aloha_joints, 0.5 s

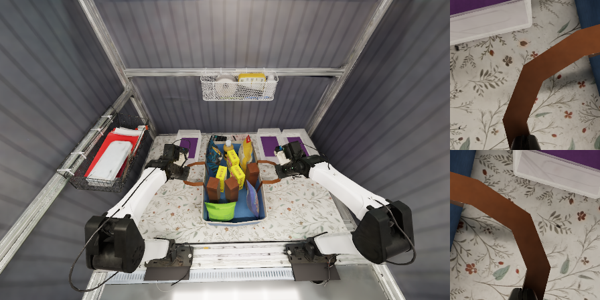R joints 14 84 63 -44 5 -1, 340 -228 139, 43 4 -90, 24 -97 7, 0. L joints -6 81 62 -44 -2 9, 340 273 140, 44 -3 -90, -23 -97 -8, 0. Camera -50 61 797, 63 -1 -77, -2 -100 -1
[-0.100, 1.422, 1.076, -0.763, -0.032, 0.165, 0.00, 0.246, 1.466, 1.107, -0.760, 0.086, -0.019, 0.00]

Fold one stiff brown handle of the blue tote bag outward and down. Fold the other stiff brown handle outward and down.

[-0.111, 1.439, 0.922, -0.550, -0.003, 0.161, 0.00, 0.256, 1.480, 0.952, -0.537, 0.074, -0.017, 0.00]
